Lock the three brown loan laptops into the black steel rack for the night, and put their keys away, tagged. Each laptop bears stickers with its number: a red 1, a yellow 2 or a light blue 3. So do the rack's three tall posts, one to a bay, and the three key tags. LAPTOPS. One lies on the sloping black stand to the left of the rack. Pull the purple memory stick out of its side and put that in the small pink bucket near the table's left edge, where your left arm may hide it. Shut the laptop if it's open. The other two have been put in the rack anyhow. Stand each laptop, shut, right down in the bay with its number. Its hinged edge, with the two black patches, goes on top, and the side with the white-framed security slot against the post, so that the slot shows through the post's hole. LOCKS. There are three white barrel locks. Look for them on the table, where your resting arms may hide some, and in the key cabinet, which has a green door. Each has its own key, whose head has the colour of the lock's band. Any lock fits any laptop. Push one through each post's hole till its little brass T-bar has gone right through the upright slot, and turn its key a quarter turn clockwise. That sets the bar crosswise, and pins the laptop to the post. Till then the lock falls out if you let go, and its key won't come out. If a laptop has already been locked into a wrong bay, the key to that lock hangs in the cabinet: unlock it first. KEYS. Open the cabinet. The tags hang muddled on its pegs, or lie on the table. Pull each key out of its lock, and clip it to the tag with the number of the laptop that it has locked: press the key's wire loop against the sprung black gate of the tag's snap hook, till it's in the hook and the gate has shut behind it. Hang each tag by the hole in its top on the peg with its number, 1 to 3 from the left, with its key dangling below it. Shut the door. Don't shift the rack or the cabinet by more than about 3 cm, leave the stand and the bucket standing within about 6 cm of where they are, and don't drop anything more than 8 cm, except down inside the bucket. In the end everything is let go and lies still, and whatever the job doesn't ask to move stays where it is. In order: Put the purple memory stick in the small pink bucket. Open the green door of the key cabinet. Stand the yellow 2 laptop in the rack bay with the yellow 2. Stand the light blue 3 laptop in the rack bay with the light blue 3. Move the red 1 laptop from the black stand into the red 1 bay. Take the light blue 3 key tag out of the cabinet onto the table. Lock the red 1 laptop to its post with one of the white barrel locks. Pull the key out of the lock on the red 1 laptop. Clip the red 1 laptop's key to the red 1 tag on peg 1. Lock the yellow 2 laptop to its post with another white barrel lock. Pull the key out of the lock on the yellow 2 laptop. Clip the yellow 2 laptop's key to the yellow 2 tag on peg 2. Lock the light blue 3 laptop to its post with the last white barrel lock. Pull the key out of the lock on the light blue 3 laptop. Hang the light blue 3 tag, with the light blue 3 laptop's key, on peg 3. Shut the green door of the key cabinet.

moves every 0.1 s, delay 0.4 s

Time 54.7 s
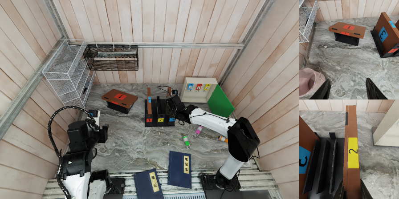C551 R542686380499570572600498503023 L446657329504555583600500495056

R501459504505501501490
R500463504506501501490
R500467504506501501490
R500467504506501501490
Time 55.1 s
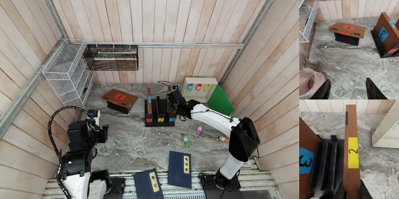C551 R542679381499572570600497504022 L446657329504555583600500495056

R499467504506501501490
R499467504506501501490
R499470503506501502490
R499473503507501502490
R499475503507501502490
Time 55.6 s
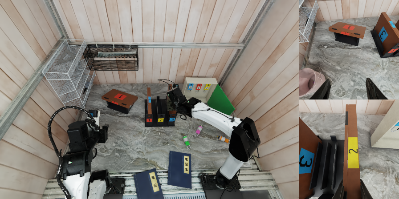C551 R543678381499572569600497504023 L446657329504555583600500495056

R499477503506501502490
R499478503506501502490
R499480503506501503490
R499484504506501503490
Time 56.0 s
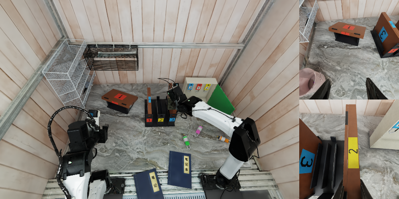C551 R543676381500572569600496504023 L446657329504555583600500495056

R499491505504501502490
R499496506503501501490
R499499507503502501490
R499499507503502501490
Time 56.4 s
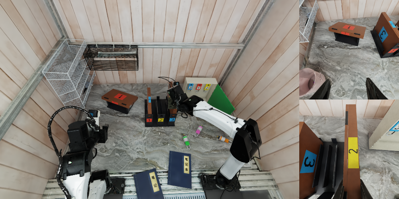C551 R543671380499571571600497505023 L446657329504555583600500495056

R499499507503501501490
R498500506
R498500506
R499502504
